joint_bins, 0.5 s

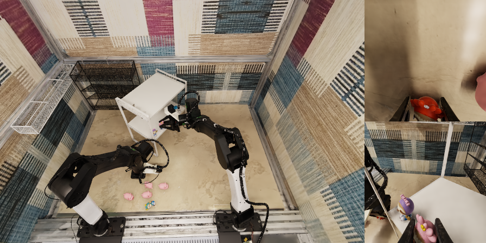R joints 23 124 93 4 -71 -27, 427 40 207, -9 99 -15, 100 9 1, 27. L joints -34 97 52 -41 -5 58, 243 160 15, 8 4 -100, -100 2 -8, 36. Camera -117 -60 898, 63 -1 -78, -3 -100 -1

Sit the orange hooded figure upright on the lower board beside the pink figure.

128 129 127 130 128 128 54 128 128 128 128 128 127 80
